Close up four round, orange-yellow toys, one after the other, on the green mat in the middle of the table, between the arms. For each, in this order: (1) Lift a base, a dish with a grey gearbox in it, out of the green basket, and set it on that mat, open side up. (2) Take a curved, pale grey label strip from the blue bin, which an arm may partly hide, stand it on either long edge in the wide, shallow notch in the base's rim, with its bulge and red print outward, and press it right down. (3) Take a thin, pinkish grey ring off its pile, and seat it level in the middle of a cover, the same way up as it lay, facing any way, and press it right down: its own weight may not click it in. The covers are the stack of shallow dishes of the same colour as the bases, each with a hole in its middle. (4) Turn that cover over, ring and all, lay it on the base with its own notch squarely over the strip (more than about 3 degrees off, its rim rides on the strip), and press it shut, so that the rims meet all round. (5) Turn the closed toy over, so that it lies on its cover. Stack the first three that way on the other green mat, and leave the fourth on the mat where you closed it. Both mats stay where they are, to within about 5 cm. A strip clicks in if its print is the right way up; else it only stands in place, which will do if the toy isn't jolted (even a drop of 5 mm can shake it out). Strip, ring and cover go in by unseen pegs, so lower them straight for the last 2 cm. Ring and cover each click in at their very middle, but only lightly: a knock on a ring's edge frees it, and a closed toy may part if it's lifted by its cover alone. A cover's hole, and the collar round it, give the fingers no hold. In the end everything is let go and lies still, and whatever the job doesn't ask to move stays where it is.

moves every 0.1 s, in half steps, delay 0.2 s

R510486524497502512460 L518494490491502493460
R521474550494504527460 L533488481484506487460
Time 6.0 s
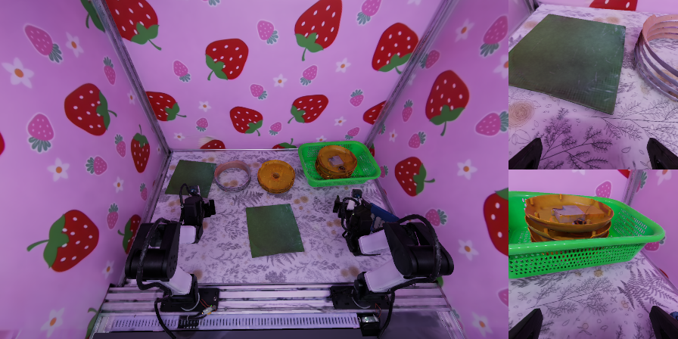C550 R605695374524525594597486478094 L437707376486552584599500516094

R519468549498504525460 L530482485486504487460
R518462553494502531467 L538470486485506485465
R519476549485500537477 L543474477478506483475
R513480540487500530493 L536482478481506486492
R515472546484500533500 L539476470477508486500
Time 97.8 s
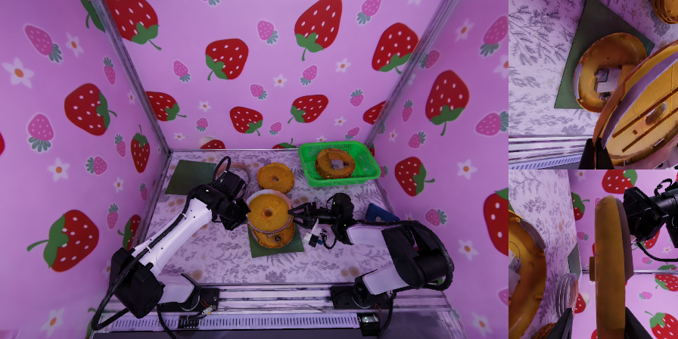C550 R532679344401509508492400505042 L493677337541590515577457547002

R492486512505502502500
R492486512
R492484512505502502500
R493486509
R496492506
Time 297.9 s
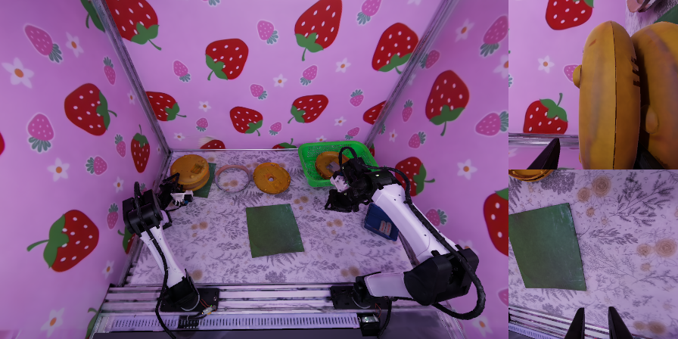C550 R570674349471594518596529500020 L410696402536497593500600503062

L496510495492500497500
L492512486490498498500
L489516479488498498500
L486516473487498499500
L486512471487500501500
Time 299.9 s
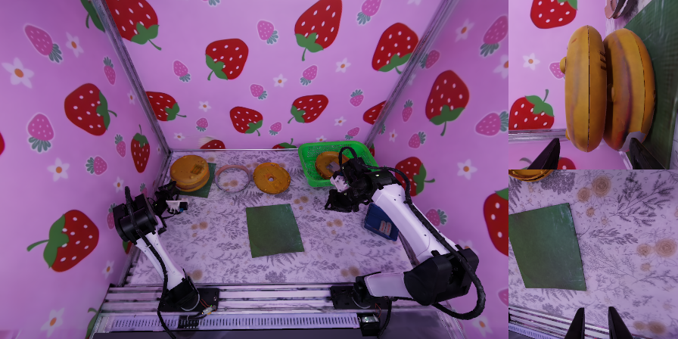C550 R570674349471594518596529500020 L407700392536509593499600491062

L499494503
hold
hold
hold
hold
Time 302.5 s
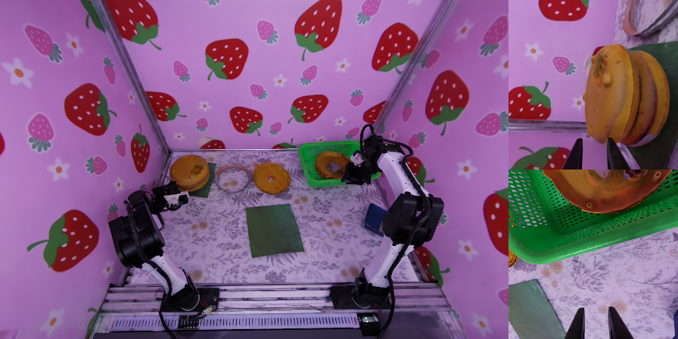C550 R598680386477595523593528477020 L412687386530519593516596475021

R532510565512498502500 L527516482474486476500
R535514561512498502500 L527518482474486476500
R535512566513498501500 L530524478471484473500
R545514579516498502500 L537524475468482470500
R534514564513498501500 L530522478473486477500
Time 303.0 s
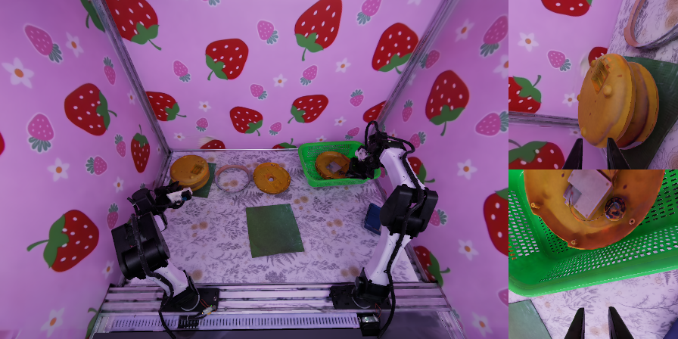C550 R606683397479593529593528477020 L417685384526526593530590467021

R538518562514498503500 L527522477473484477500
R537516567516496502500 L528528475469482474500
R544516581520496502500 L538528471467482473500
R535514566518496501500 L531524476472484480500
R536518563518496501500 L528526475471484478500
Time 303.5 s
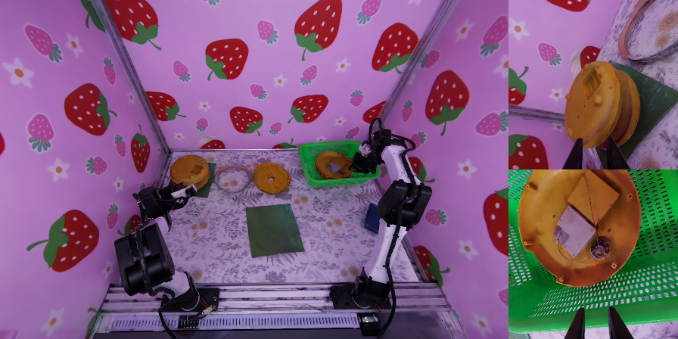C550 R613686407480592535593529477020 L422684382523532592542582461021

R537516567522494501500 L529530472466482477500
R545516583527492502500 L537526469466480476500
R537516565522494501500 L528520473472484481500
R537526560522492499500 L530516469469480479500
R534534559522492501500 L535516465463478475500
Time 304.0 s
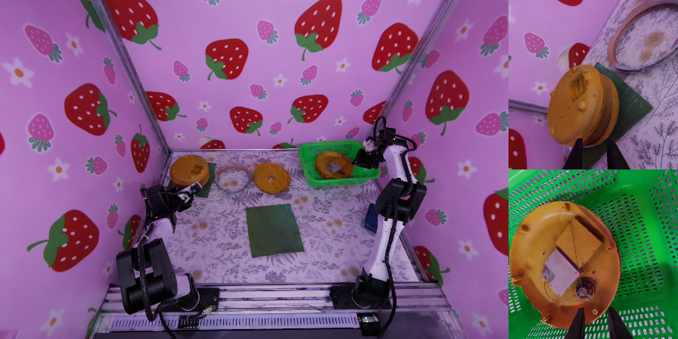C550 R622689419481588544593530480020 L429683378520542589554571454021

R526526556522492499500 L532512473469480479500
R516520541516492502500 L535502470466480477500
R504506524512494502500 L535504465460476474500
R498494520512494502500 L545504457454474470500
R497492519509494501500 L551500452452472469500
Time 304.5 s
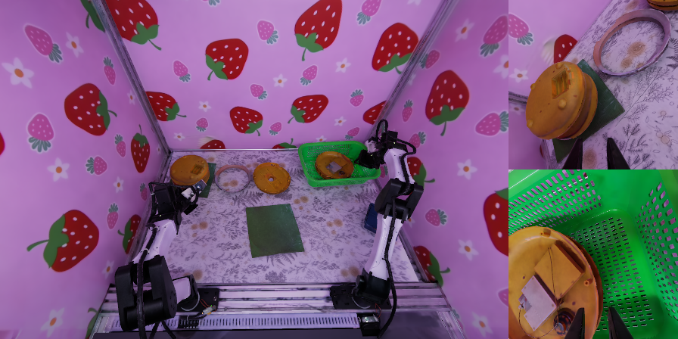C550 R630695427481584551593531482020 L436683373519552583566556450021

R496494515507494501500 L547506447449470468500
R497498512505496502500 L544510446447470468500
R496506506 L542512445445470469500
R496512502 L542510445446470471500
R500510500 L542510445446470471500
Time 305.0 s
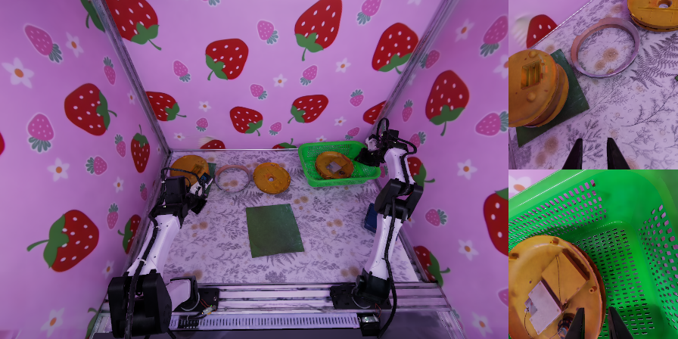C550 R629693429480581555594532486020 L447679367521569570582527449021

L542514445444470472500
L542518447443468474500
L542516447443468474500
L544512446443466479500
L542510447444464481500
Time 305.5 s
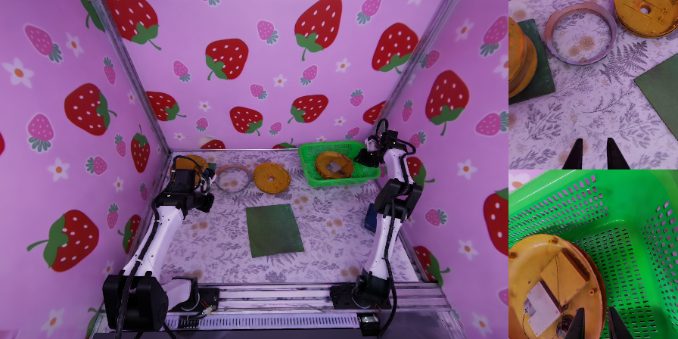C550 R629695429479581554593533486020 L457676360526581553591498459021

L541508448447466484500
L531510452451468488500
L524512455457472490500
L514514466467480495500
L511512469471484497500
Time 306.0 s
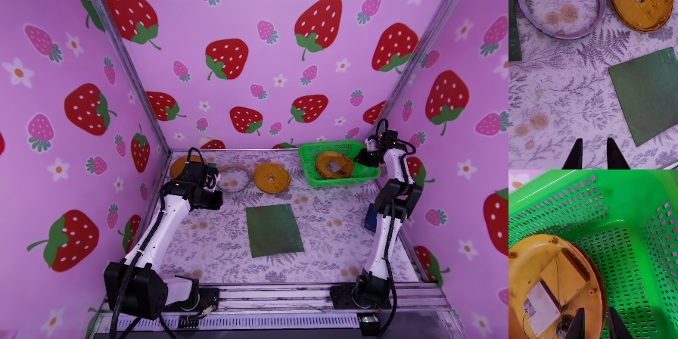C550 R629695429479581554593533486020 L466674354529589536595477480021

L512510473473486498500
L518506475476488500500
L516508476476488500500
L515508474476490500500
L513508475477490501500
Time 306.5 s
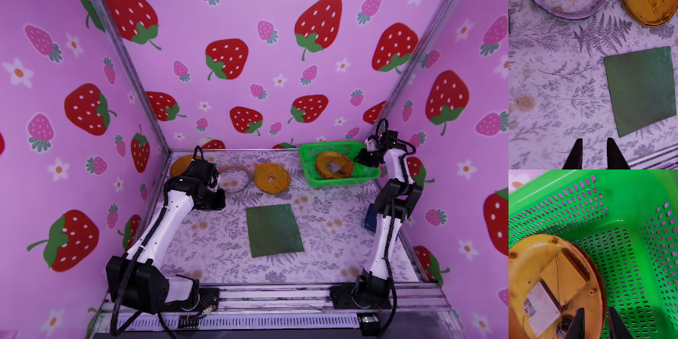C550 R629695429479581554593533486020 L469673350529591528596472493021

L510508478481492502500
L505510482484496503500
L500512485488498503500
L501512487488500503500
L502512488491502504500
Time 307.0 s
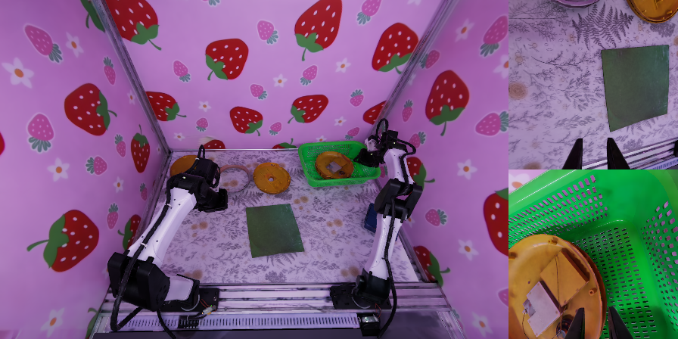C550 R629695429479581554593533486020 L471673349529593524595470500021

L502512488491502504500
L501510491493502503500
L499506494
hold
hold
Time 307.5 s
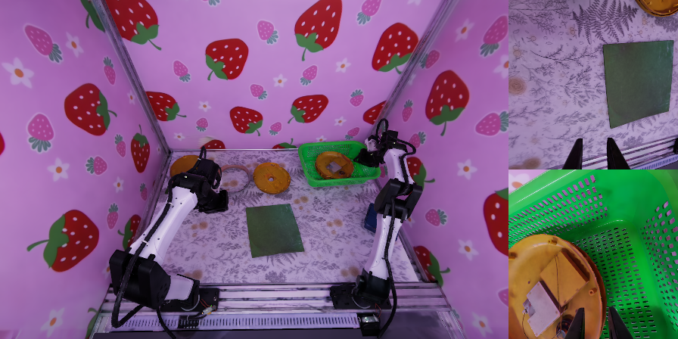C550 R629695429479581554593533486020 L471674347528594520596471501021

hold
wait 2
R498516501499500498500
R499532503
R498530501
R497522503
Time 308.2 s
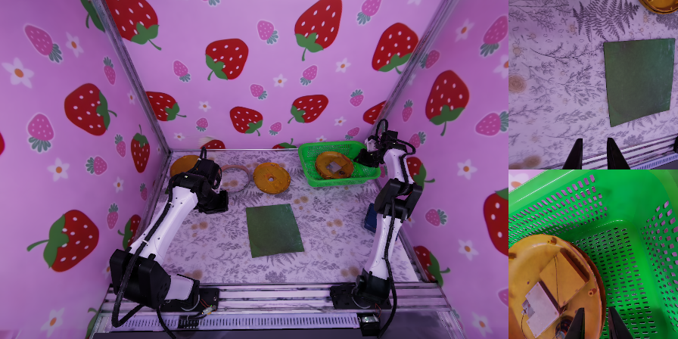C550 R629696429479582554593533486020 L471674347528594519596471501021

R497514508505498496500
R497508508505498496500
R497502508507498495500
R495500509507500497500
R493502505506500498500
